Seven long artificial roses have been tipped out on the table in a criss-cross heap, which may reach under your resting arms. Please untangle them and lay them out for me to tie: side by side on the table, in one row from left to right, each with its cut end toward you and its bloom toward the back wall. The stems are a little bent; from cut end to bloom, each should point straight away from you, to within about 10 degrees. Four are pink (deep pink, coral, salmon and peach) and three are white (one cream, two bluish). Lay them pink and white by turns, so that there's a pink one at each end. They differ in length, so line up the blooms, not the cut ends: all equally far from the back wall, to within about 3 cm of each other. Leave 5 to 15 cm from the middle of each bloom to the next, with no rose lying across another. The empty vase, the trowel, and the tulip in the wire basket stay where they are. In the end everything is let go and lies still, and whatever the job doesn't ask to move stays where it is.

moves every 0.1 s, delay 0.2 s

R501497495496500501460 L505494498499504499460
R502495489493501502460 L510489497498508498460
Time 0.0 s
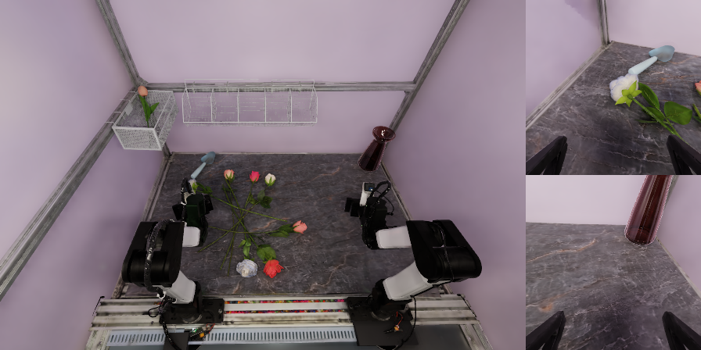C549 R604692387520535592598490482093 L428692387458539582590505544094

R504488480487501505460 L520478493496515497460
R506484473481502507470 L528468492495521496481
R505492479483502506479 L523477494495518497490
R504498474479502506494 L524483495493520497500
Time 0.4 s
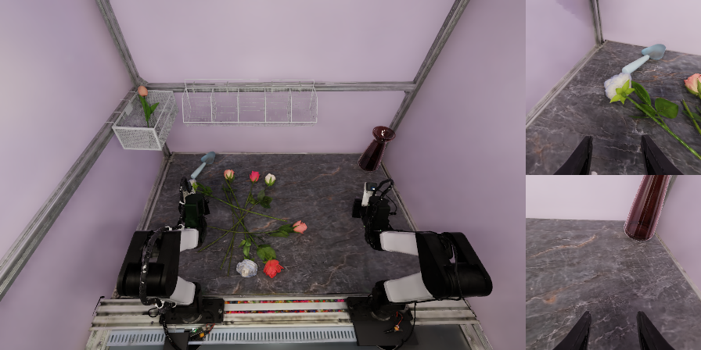C549 R605687383520541589598491482030 L433687385467541585594503534036

R504508467473501507500 L527491492490522497500
R506501461470501508500 L532492489488526497500
R506490460472502509500 L535488490490528497500
R504491457471501509500 L536491490491529497500
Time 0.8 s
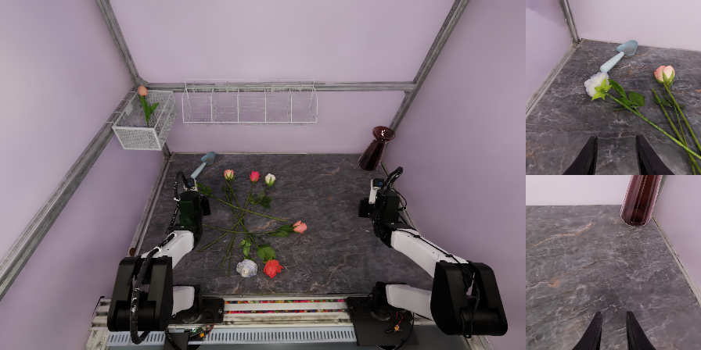C549 R607683376519558579598493481024 L440682382486549586599501516036

R502496452468500510500 L537497488490530497500
R502497450467500510500 L538499486490530498500
R501494449468499510500 L538495486491530498500
R499497455472498509500 L538492486492530499500
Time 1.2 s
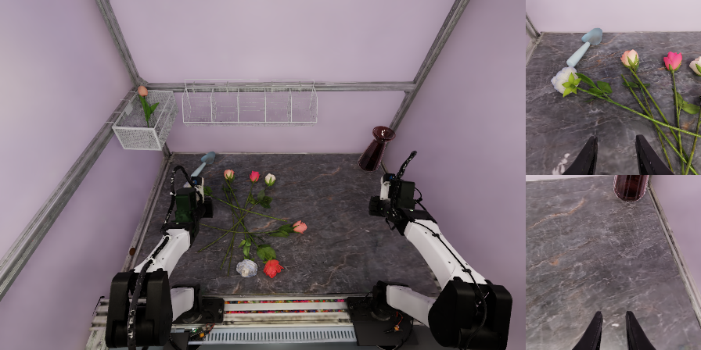C549 R611675367516576563598496479024 L450682379510558581599498490036

R497500459475497508500 L537491486493530499500
R495504469482497506500 L537494486492531500500
R494503479488497504500 L538497485491531500500
R495502487493498502500 L538498483491531501500
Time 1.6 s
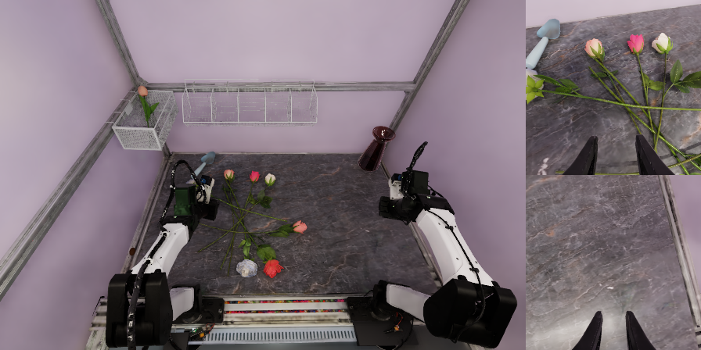C549 R612673358511588545598499479024 L459681375530564571593495465036

R497499493496498501500 L539497482492532501500
R498497497 L539498481492532501500
R498496498 L538500481492531502500
R498496499 L537503480492531502500
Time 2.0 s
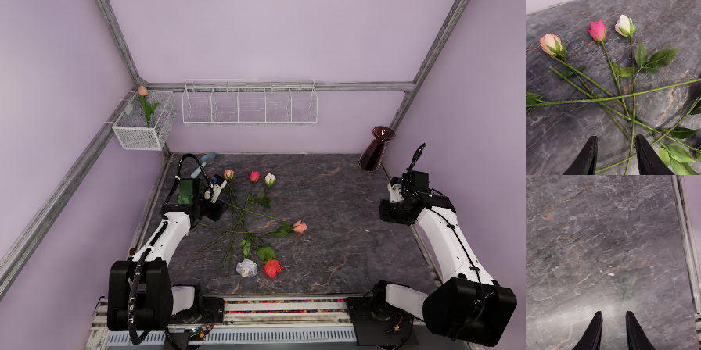C549 R611674355509591541598499480024 L468681371546571553581492441036

R499498499 L536505480492531502500
L534505480493530503500
L534505480493530503500
L534504480493530503500
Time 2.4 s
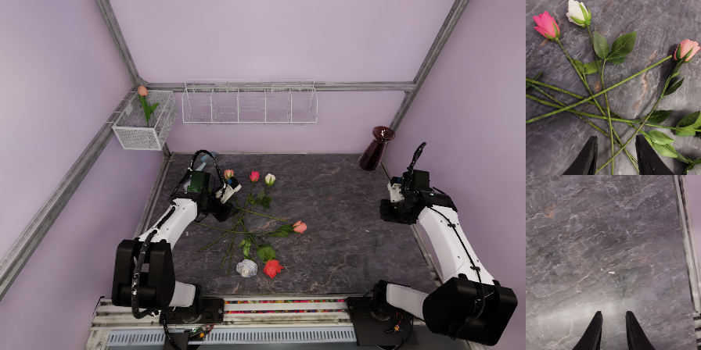C549 R611673355508591540598499481024 L478684367554577532561489422036

L533504480493530503500
L532505479493529504500
L531505478493529504500
L530506478494529505500
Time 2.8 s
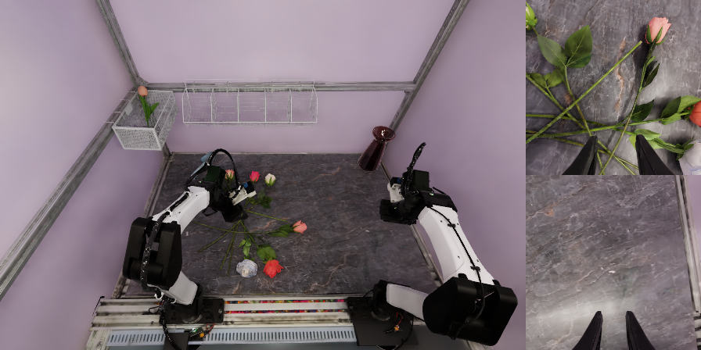C549 R611673355508591540598499482024 L487687363555582511538487408036

L528508479494528505500
L517506483495520504500
L508511487496513503500
L502514491497508502500
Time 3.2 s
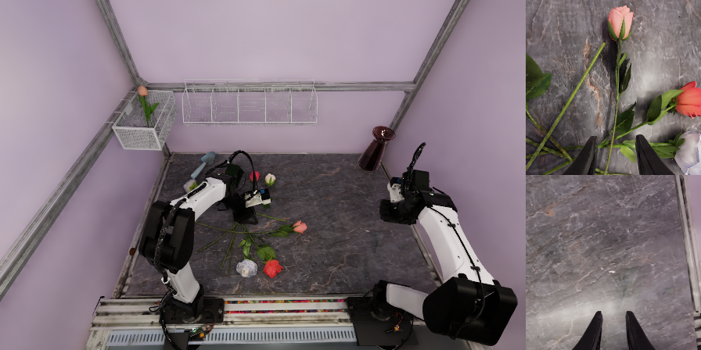C549 R611673355508591540598499482024 L497690359552585493512485402036

L502516493498506501500
L502518493497505501500
L502517492497504501500
L502514493497504501500
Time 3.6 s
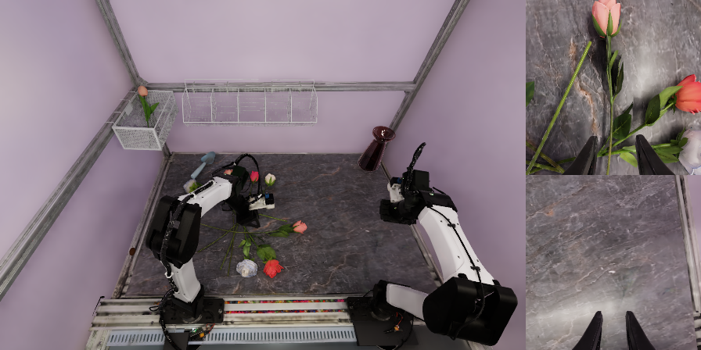C549 R611673355508591540598499482024 L497694358550586489507484402036

L502512493498504501500
L502512493498504500500
L502513492497504500500
L502512492497503500500
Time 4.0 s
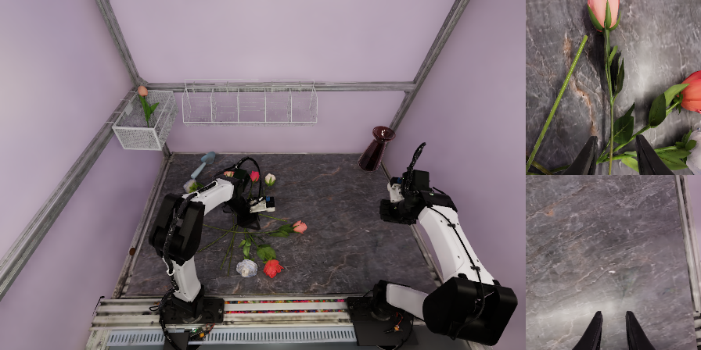C549 R611673355508591540598499482024 L497697358549586489505484401036

L502509493497503500500
L502506493497502500500
L502504493497502500500
L501503493497502500500
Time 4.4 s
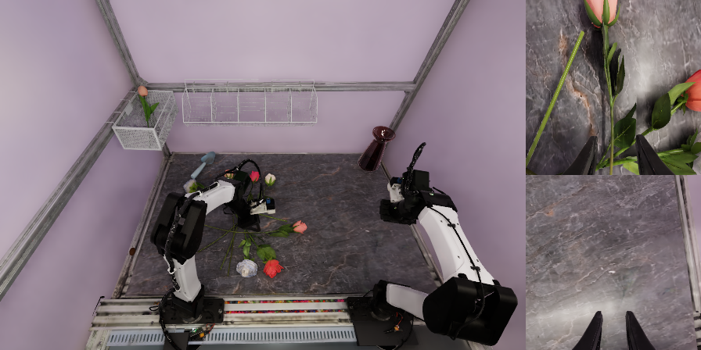C549 R611673355508591540598499482024 L498700358549586488504484401036

L501504493497502500500
L500504493497502500500
L501503493497502500500
L501502494
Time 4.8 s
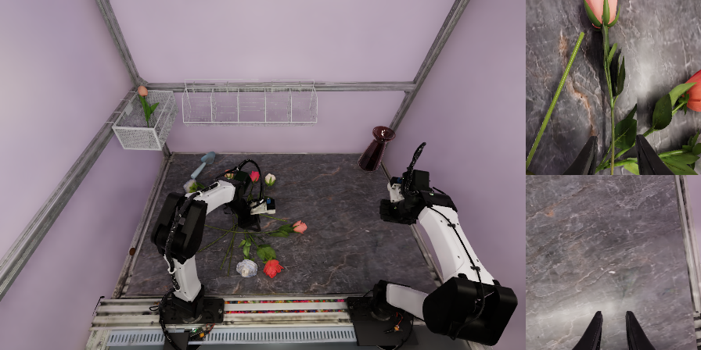C549 R611673355508591540598499482024 L498700358549586487503484401036

L501500496
L500499496
L500499497
L500499498
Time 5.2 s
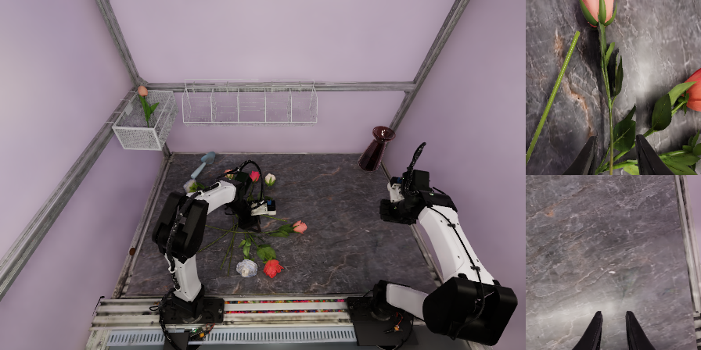C549 R611673355508591540598499482024 L498701357548587486502483401036

hold
hold
hold
hold
